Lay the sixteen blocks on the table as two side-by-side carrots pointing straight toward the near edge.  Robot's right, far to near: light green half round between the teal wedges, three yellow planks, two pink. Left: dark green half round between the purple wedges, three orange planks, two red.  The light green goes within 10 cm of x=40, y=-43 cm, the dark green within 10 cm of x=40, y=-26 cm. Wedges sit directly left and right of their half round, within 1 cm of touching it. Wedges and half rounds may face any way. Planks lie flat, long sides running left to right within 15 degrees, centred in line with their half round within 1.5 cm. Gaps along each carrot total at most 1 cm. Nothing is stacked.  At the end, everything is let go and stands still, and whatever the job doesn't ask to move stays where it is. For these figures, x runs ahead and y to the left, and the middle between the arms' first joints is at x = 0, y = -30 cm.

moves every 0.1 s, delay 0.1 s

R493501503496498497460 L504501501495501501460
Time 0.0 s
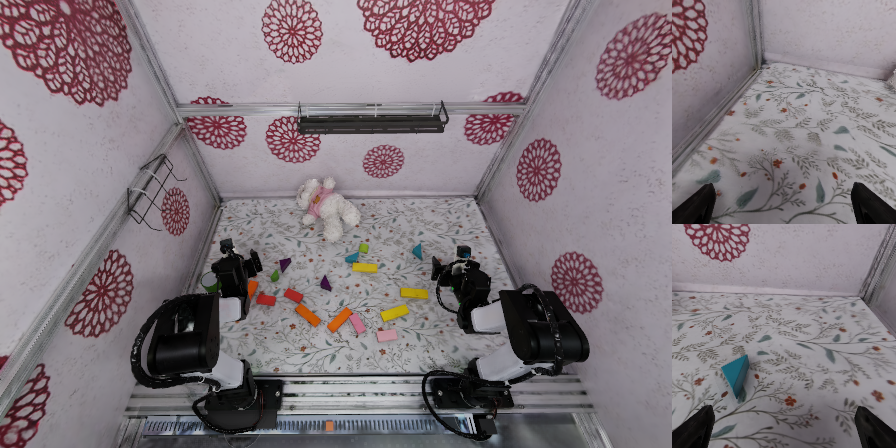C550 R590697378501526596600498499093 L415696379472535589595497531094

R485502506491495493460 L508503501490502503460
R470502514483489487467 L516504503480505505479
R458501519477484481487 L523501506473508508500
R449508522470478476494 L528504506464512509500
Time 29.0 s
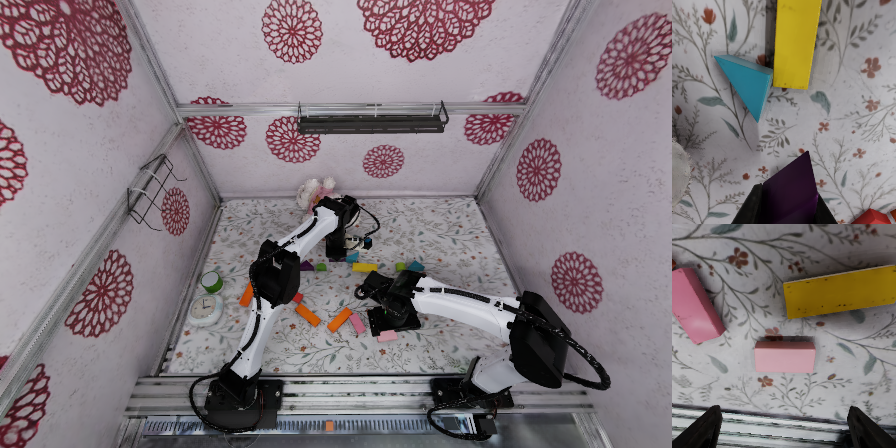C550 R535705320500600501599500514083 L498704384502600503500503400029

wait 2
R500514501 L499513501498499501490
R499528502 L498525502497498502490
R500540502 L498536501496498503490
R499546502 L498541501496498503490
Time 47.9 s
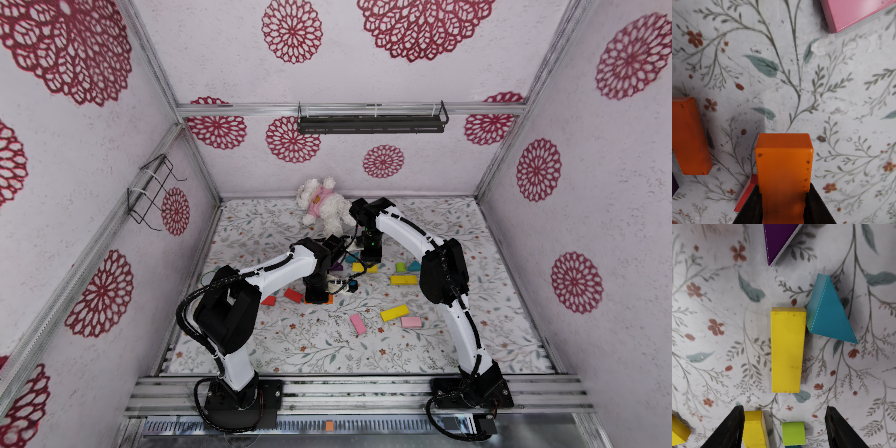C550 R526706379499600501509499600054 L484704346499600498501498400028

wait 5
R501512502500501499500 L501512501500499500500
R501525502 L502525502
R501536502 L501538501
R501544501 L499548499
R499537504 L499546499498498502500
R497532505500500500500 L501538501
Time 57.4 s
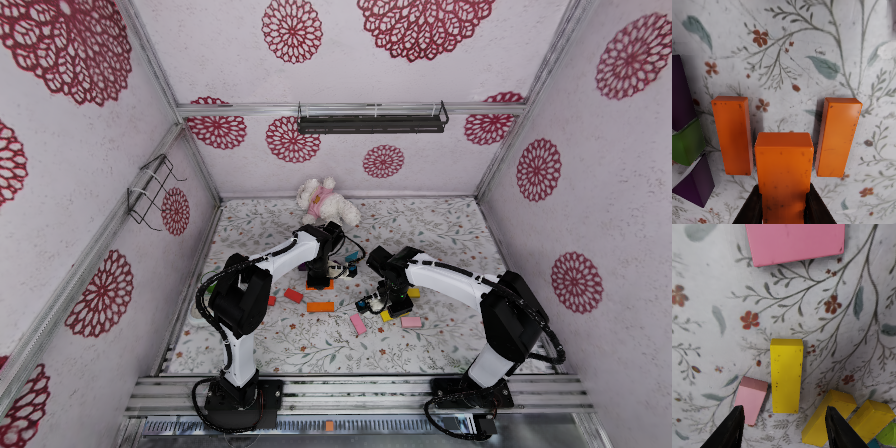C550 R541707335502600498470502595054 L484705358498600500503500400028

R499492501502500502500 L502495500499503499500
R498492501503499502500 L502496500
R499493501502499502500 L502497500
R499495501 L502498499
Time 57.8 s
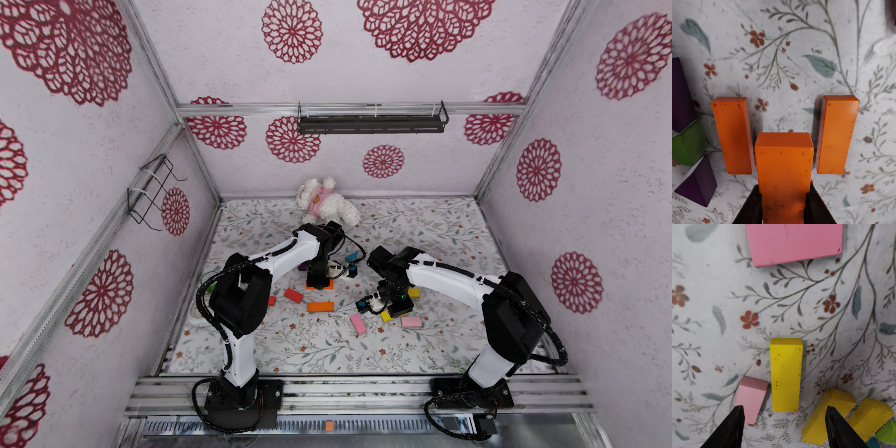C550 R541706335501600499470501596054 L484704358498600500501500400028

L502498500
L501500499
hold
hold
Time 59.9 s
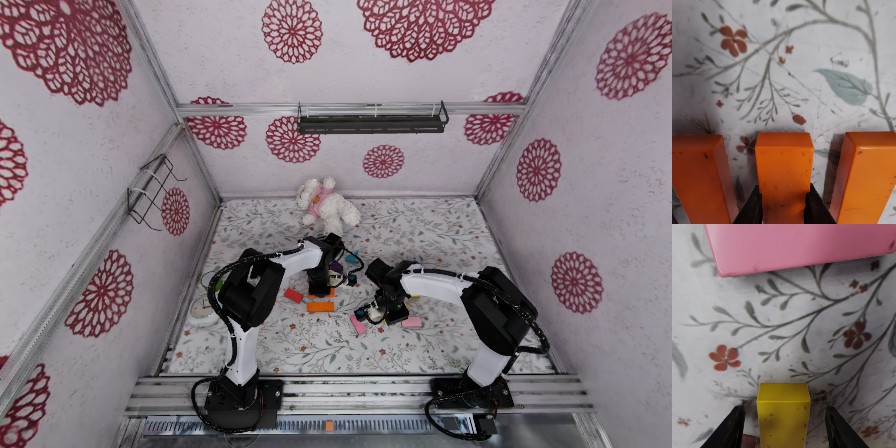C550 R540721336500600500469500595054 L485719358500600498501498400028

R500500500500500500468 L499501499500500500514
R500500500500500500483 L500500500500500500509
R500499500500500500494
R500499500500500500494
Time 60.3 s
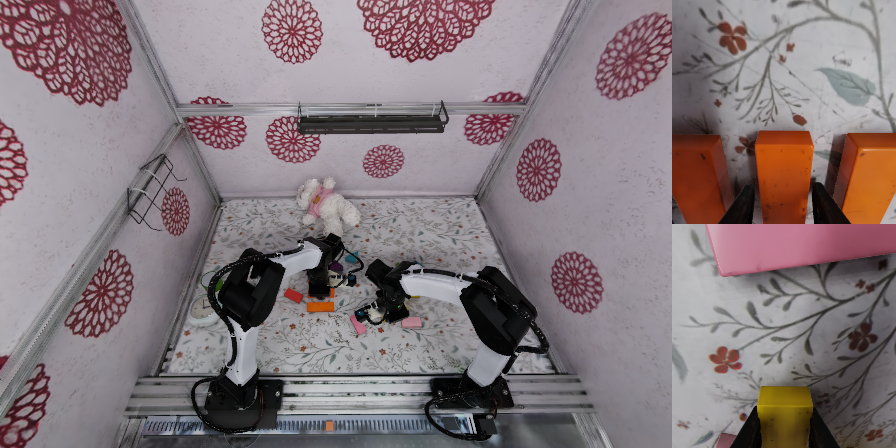C550 R540722335500600500469500595029 L485720358500600498502498400041

R500499500500500500494
R500484500500500500504 L500484500
R500469500 L500469500
R500450501 L500450500
R498434502 L501434502
R503445502501503501500 L496442506502500499506
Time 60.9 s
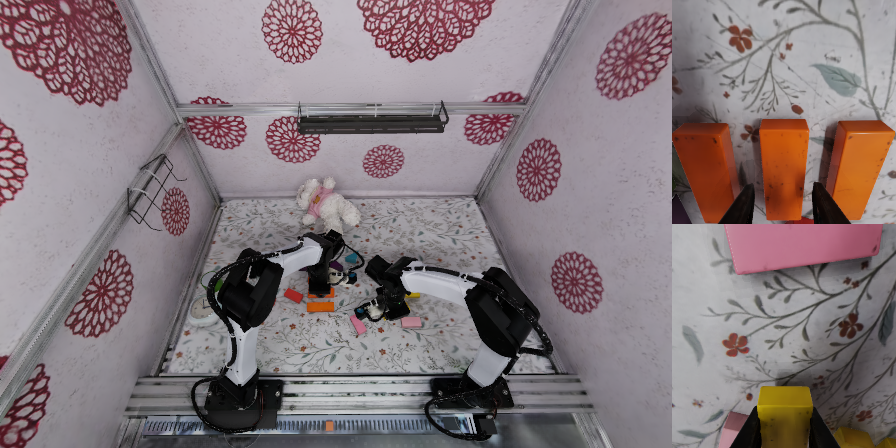C550 R540715336500600500469500595029 L485714359499600497502497400041

R511463500500505500500 L490459509501500500506
R521485500498510498500 L479482519
R526495504498514498500 L474493530498502502500
R529497511500519499500 L471499545499503502500
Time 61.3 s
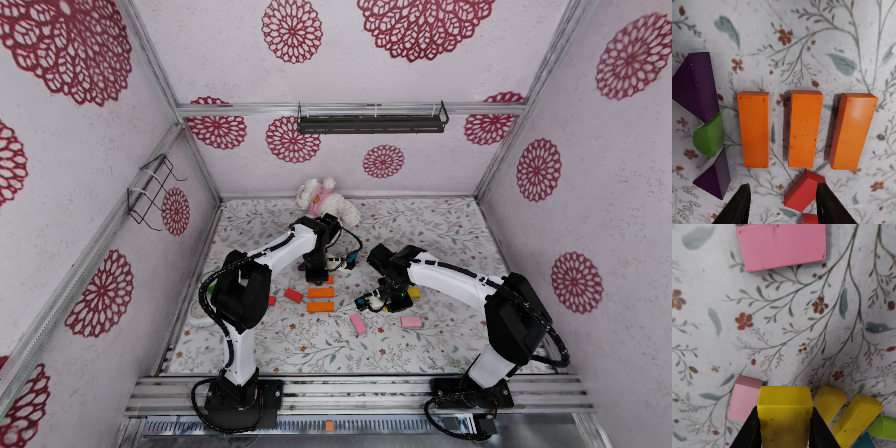C550 R541705337499600500473500596029 L482702364501600500505500400046

R531498512500521500500 L469503552499504502500
R527498512501520500500 L473503545499505502500
R521497511502517501500 L477501536499506502500
R512496507503511501500 L487498517499506502500
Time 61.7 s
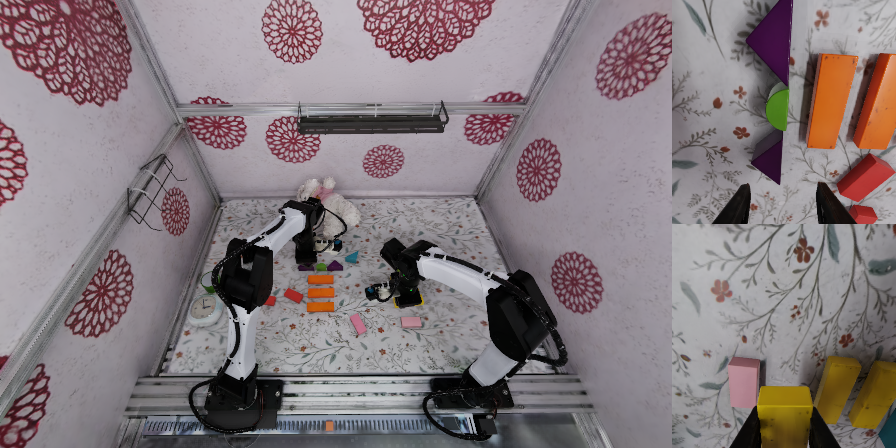C550 R549707340501600498492502600029 L473704382501600499507499400046

R506495505503506501500 L495497504499506502500
R503493504503504502500 L498496497499505502500
R502493504503503502500 L499496497499504501500
R502493504503502502500 L500496498499503501500
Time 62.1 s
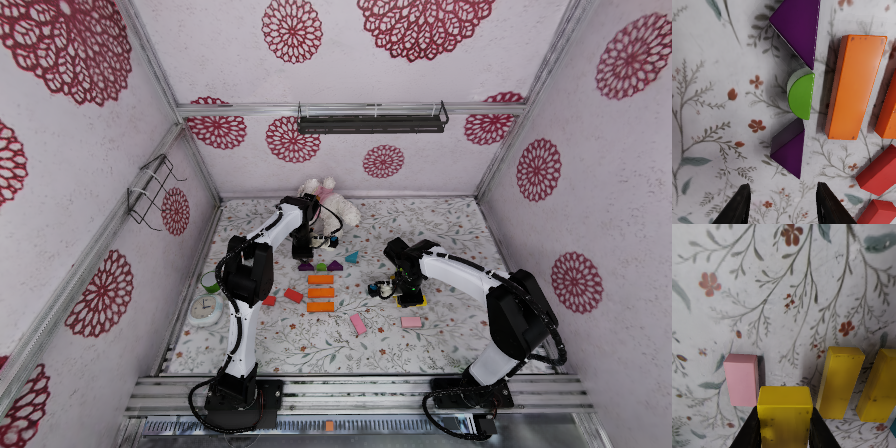C550 R551707341501600497498503600029 L471705385500600499504499400046

R502493504503502501500 L500496498
R502494503503502501500 L500496499
R502496502 L500497500
R502499501
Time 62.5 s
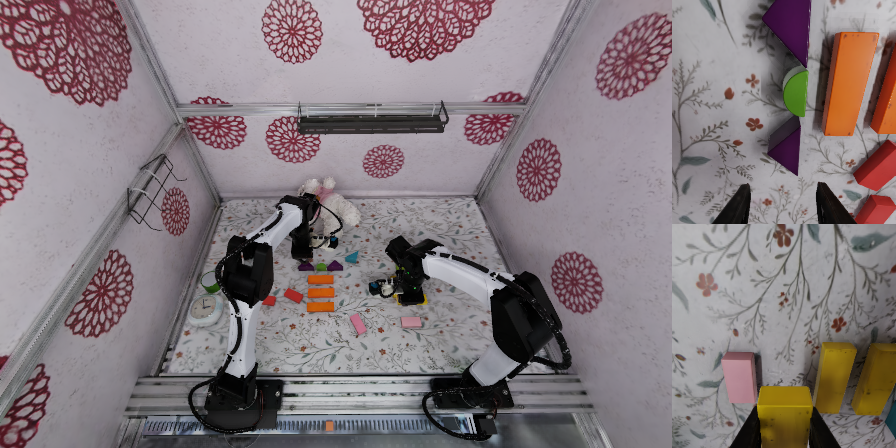C550 R551706342500600500499500600029 L471704384500600498502498400046

R501500501
hold
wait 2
R500514501 L500510502
R500527502 L501520502
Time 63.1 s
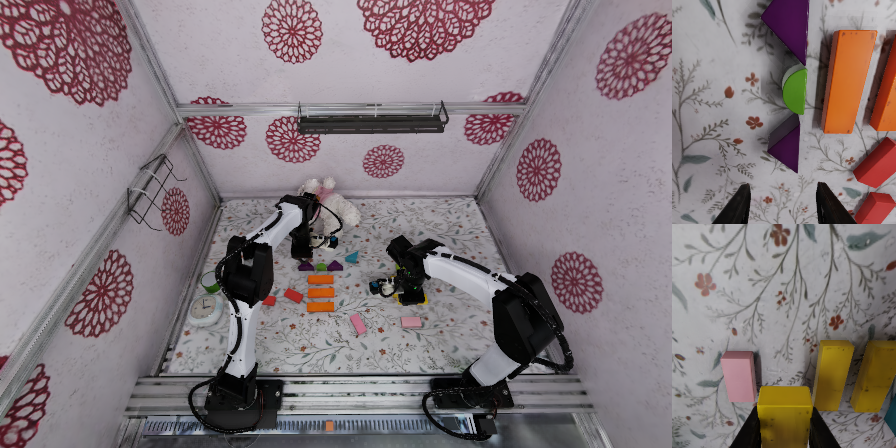C550 R551706342499600500500500600029 L470704384500600498501498400046

R500538501 L501527502
R499543503 L500533500
R498536505 L500529501
R497528506 L501524503
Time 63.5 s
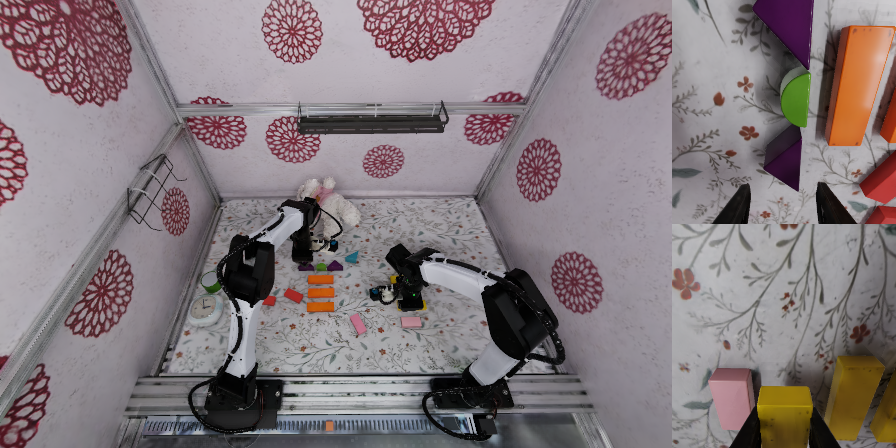C550 R552716340500600499500501600029 L470710384499600497501497400046

R496517506 L501519503
R497510505 L501519502
R498507503 L500520501
R500507500 L500520501
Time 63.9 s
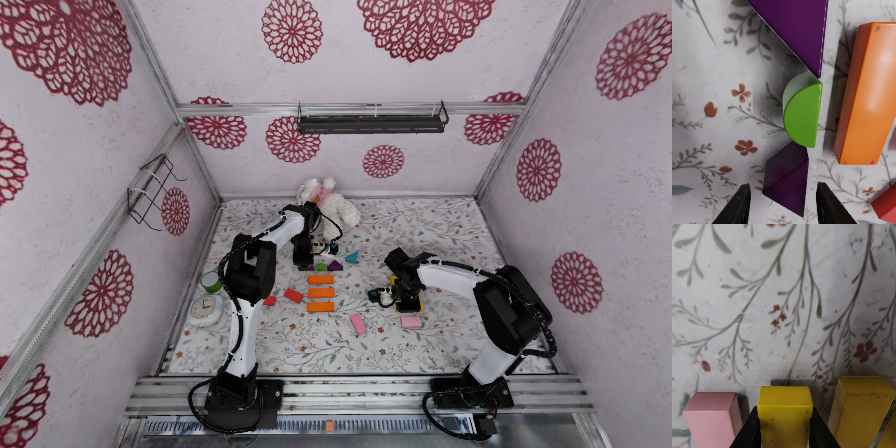C550 R551720342499600501500499600029 L470714384499600498501498400046

R500507499 L500516500
R501507498 L500512499
R501506498 L500508499
R501503499 L500507499
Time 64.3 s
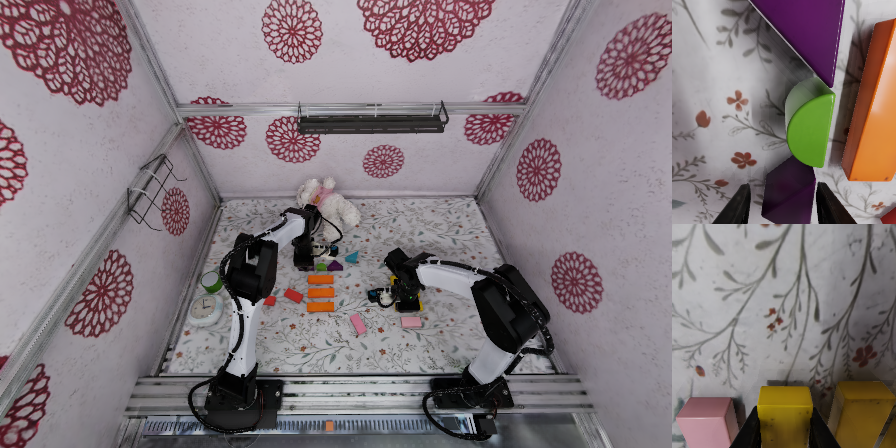C550 R551721342499600501500499600029 L471717385500600498501498400046

R500501499499500499514 L500507498
R500500499500500500514 L499507498
R500500500500500500509 L499506498
L500503499
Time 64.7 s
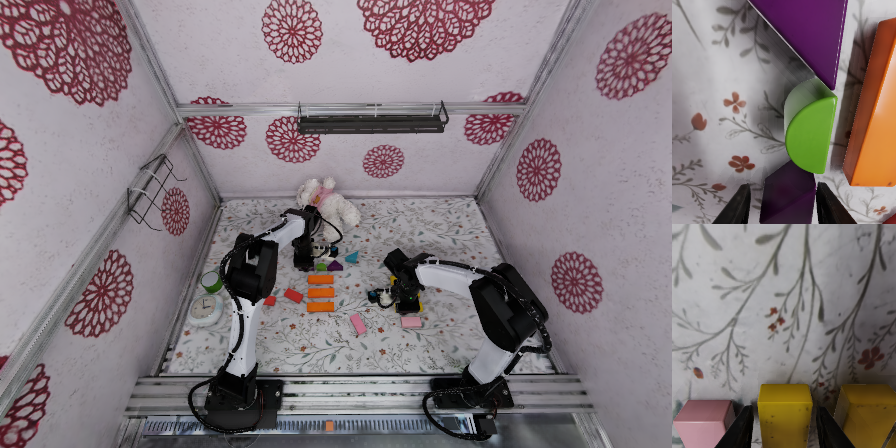C550 R552721342500600501501499600042 L470718384499600498501498400046

hold
hold
R500485500 L499501500500500500475
R500470500 L500501500500500500475
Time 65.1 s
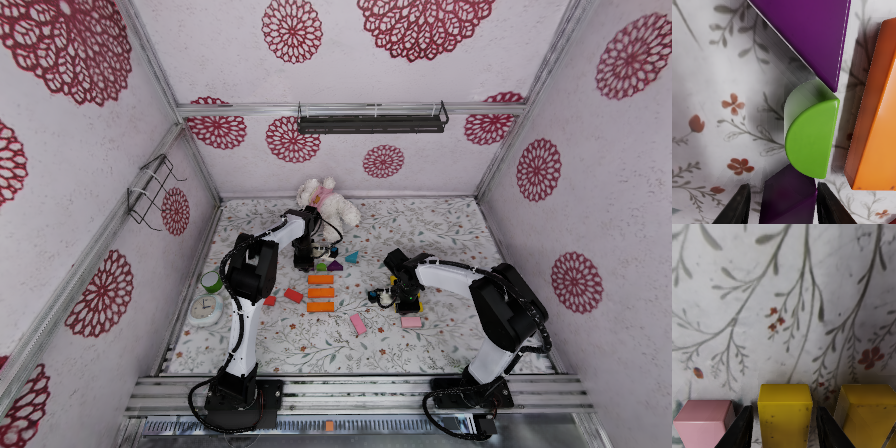C550 R552721342500600500501500600042 L470719385500600498501498400040

R499450500 L500500499500500500487
R498434502 L500500499500500500493
R499447500 L500500500500500500493
R503469495 L499500500500500500493
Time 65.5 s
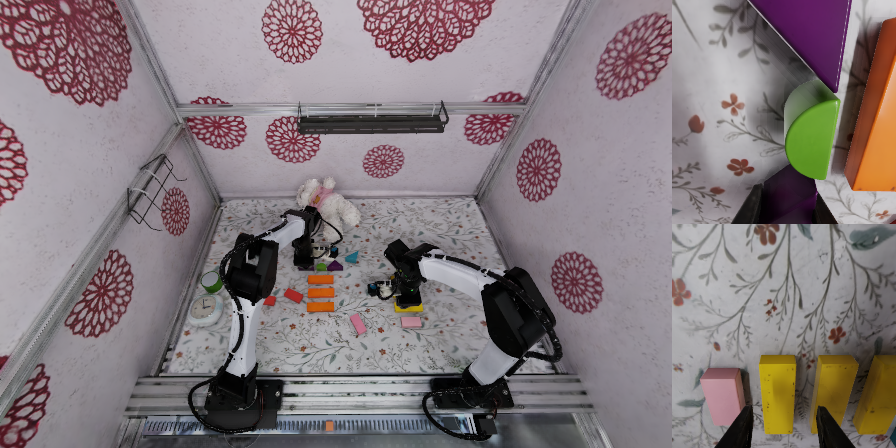C550 R550709344499600502501498600042 L470719385500600498501498400030

R506489490496500498500 L502500499
R505495492497500498500 L505499499
R502495496 L505499499
R501495498 L504499500
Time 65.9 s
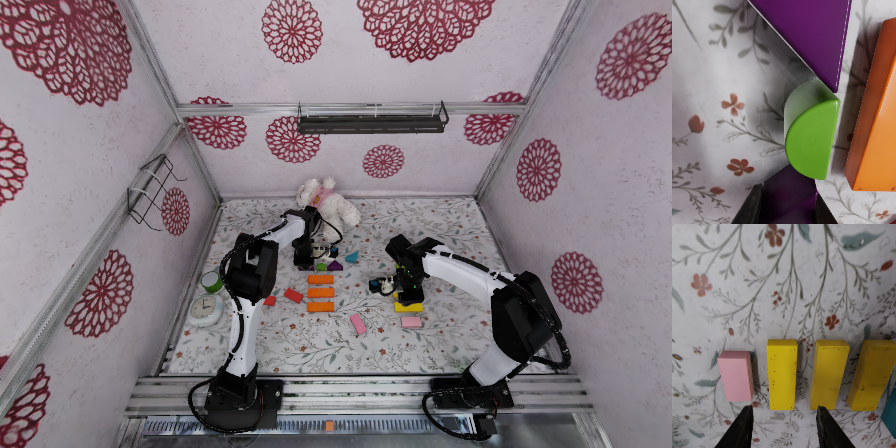C550 R551705342500600500501500600042 L470719385500600498501498400029

R500495500 L504499500
R500495501 L504499500
R496493506502507501505 L504499500
R492492510502514502505 L504499500
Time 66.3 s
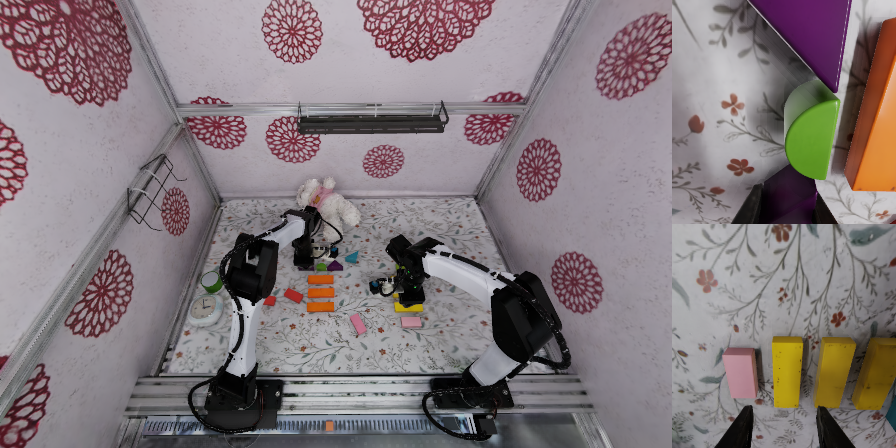C550 R552705342501600499501501600043 L470719385500600498501498400029

R485494519503529503500 L504499500500500500518
R480499524502540503500 L503500500500500500518
R476506529500553503500 L501484501500500500512
R473509532500562504500 L499467502
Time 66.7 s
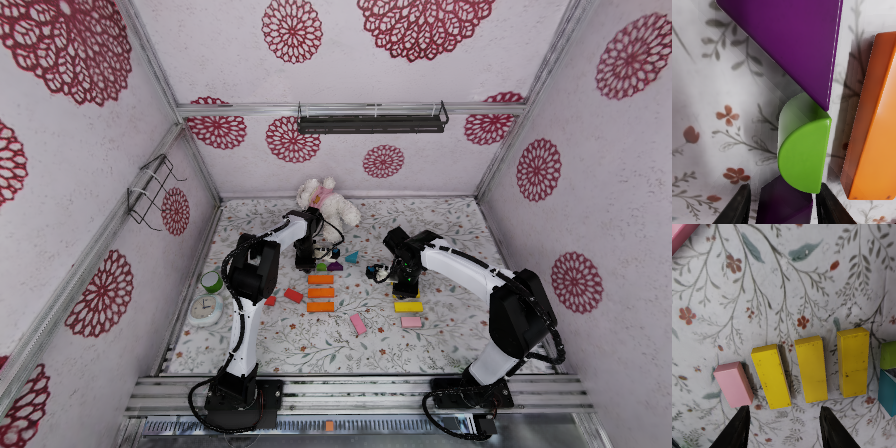C550 R547701348498600504528497596046 L472719384499600498501498400046

R470509533500567505500 L498448503
R468507534501569506500 L497437500
R468507535500571506500 L494447490500502500508
R469508535500571507500 L491461481499504501508
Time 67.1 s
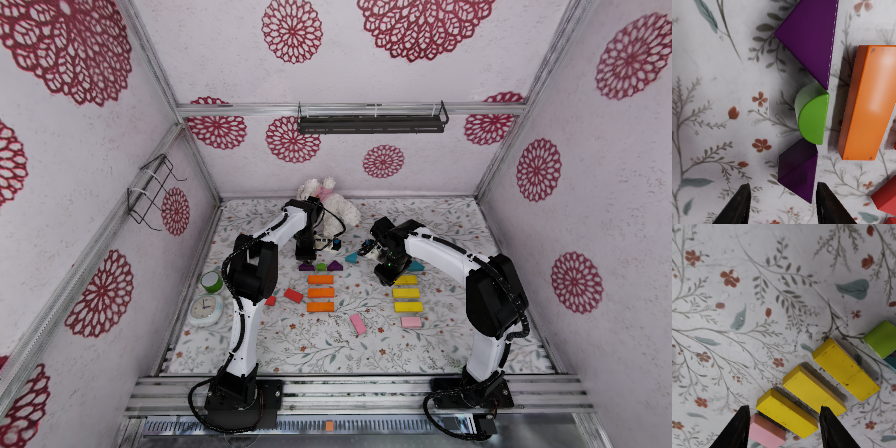C550 R537702360497600506579499562046 L473708387500600500501500400048

R470509534499572508500 L485476467498510501500
R470510532498572508500 L483484461499516501500
R469509533498572509500 L481489455501521500500
R469510533497571509500 L482489459504525498500
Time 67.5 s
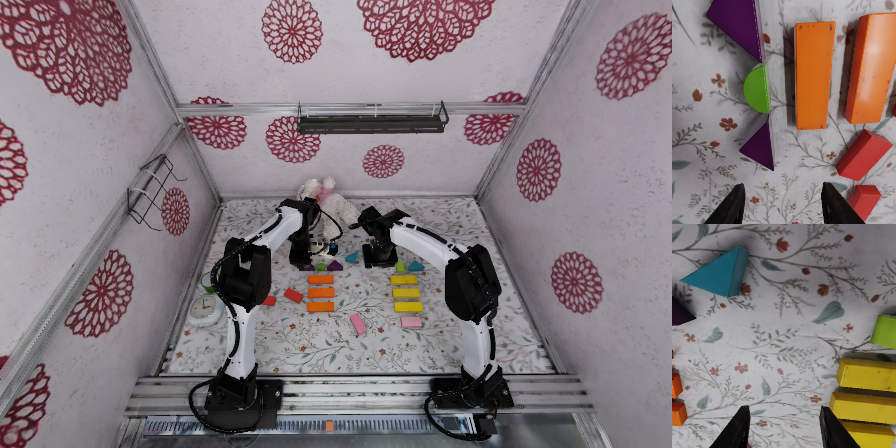C550 R527702373494599510600506498046 L469704376497600494493494400053

R470511532497571510500 L483492461506527497500
R471512532496571510500 L484494463507528497500
R476513526496563509500 L487498470507525497500
R481513520495554508500 L489500477506521497500
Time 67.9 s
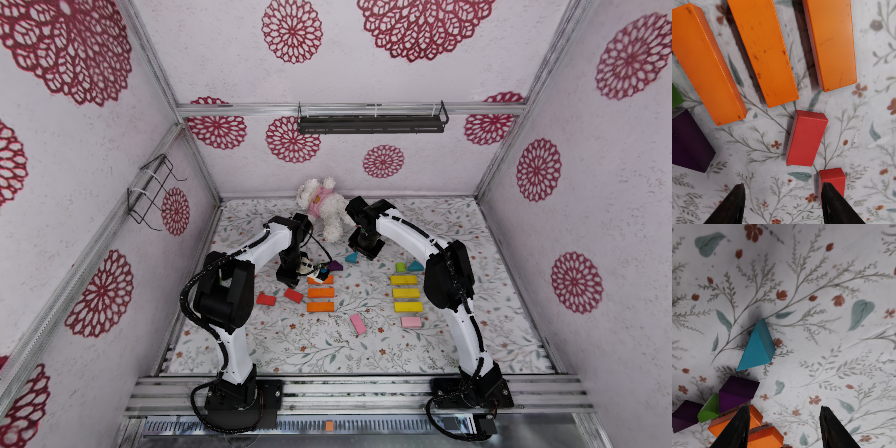C550 R518702386491599515576516437046 L464704360497600493470493405053

R490514508495536504500 L494498491506515498500
R496513502496521501500 L497496499505509498500
R499513498497511499500 L499494504505505498500
R498513499498505499500 L498494503504503498500
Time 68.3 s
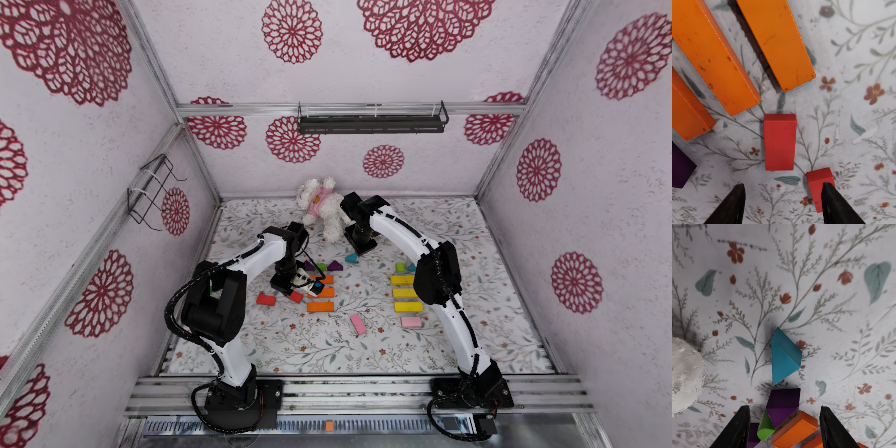C550 R515702390491598515548518414046 L462705355497600495457495410053

R498513500499502499500 L498493501504502499500
R497513501 L498493500503502499500
R498512501 L499494500503502499500
R499511501 L499496501
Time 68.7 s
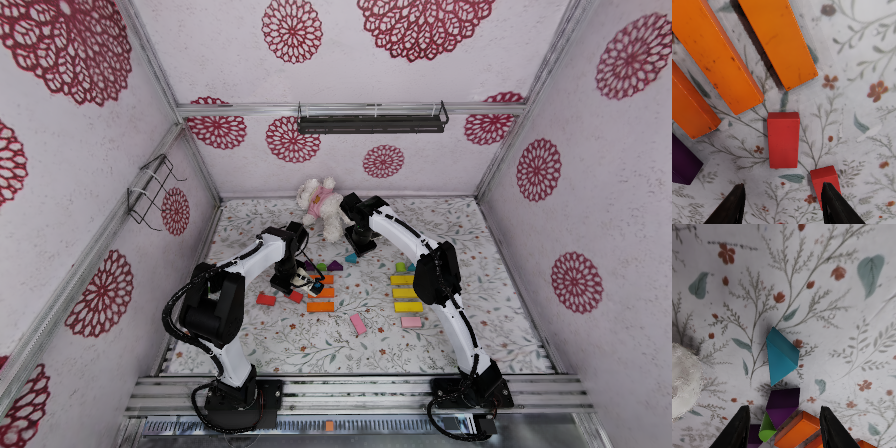C550 R515703389491599514545517412046 L462704356498600498455497411053

R500506502
R500502501
R501501501
hold
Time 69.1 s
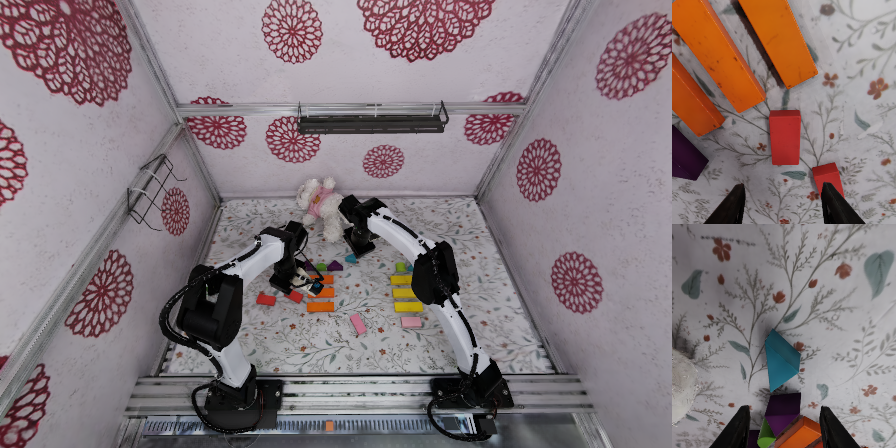C550 R514705390491599514545517412046 L462704356499600499454499411053

hold
hold
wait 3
R499513502498500498500 L499514500
R498525504496500497500 L499527501
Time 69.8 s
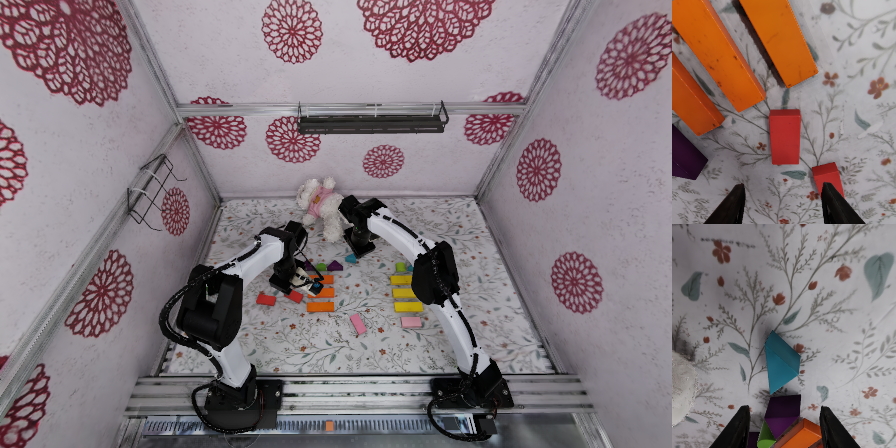C550 R514706390492599514545516412046 L462704356499600499454499411053

R497535505495500497500 L499537501
R498537503496500497500 L501541504
R498525502 L502536506
R497515504 L503529507
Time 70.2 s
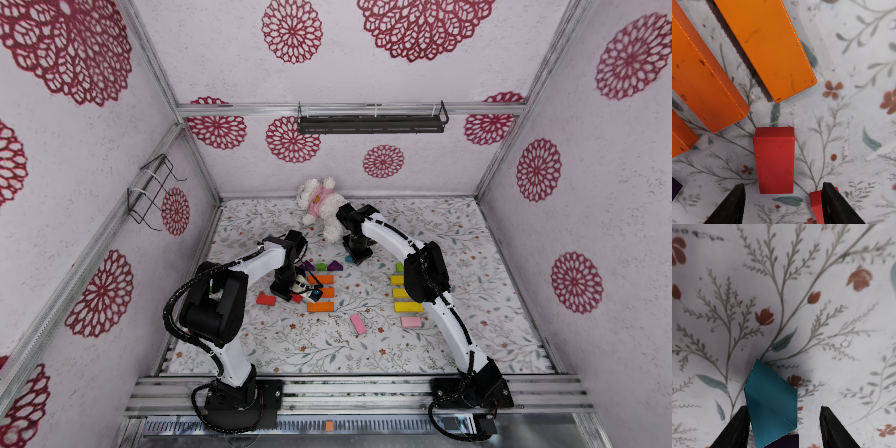C550 R514718390496600508545509411046 L461714354498600498455497411053

R497507504 L503517508
R498504503 L502510506
R498500502 L501507504
R498500501 L500506501
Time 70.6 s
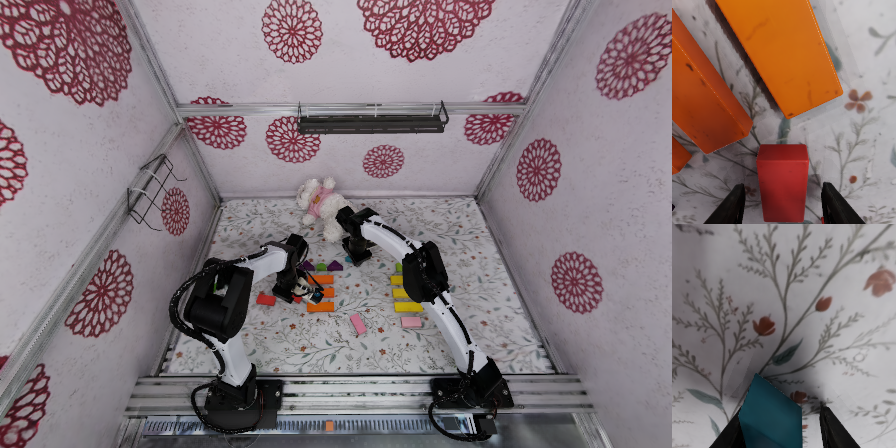C550 R514721391496600509545510411046 L462718356499600501455500411053

L500506499
L500506499
L500505499
L500503499
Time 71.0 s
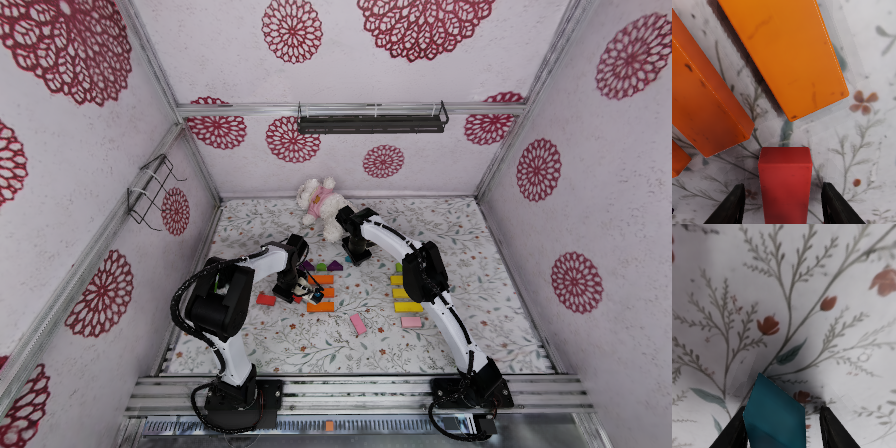C550 R514721391496599510545511411046 L462719356499600500455499411053

R500500500499500500475 L500501500499499500468
R500500500499500500475 L500500500500499500468
R500500500499500500486 L500500500500500500483
R500499500500500500494 L500499501500500500493
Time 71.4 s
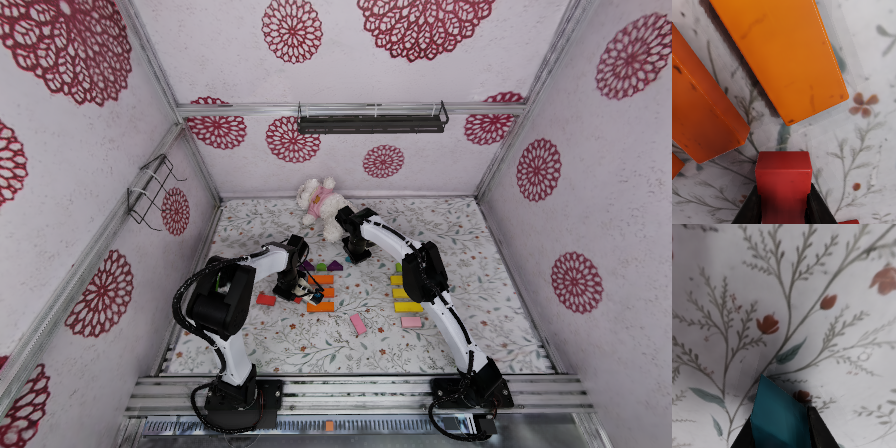C550 R514721391496599509545510412029 L462720356498600499455499411029

R500500500500500500494 L500499501500500500493
R500500500500500500494 L500499500500500500493
R501485499501500501504 L500484500
R501470498502500502490 L500470500
R502450496504500503504 L501450501
